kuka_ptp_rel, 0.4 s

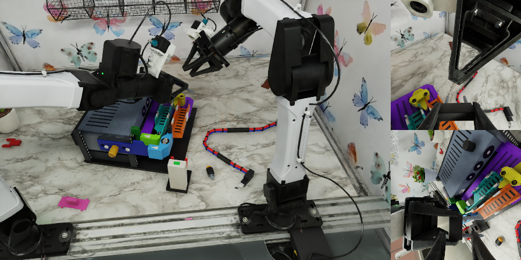R joints 10 106 102 -84 -52 -10, 321 -115 258, -11 79 -60, 31 -55 -78, 34. L joints -51 89 60 7 4 -8, 294 -78 236, 52 -76 -39, -78 -61 14, 41. Camera -307 -70 685, 69 -6 -72, -10 -100 -1

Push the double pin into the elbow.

R: PTP_REL {A1 -4.29, A2 -2.54, A3 -9.83, A4 10.42, A5 4.15, A6 -0.09}
R: GRIP(33.8)
L: PTP_REL {A1 -0.20, A2 0.20, A3 0.04, A4 0.04, A5 -0.17, A6 -0.16}
L: GRIP(0.0)
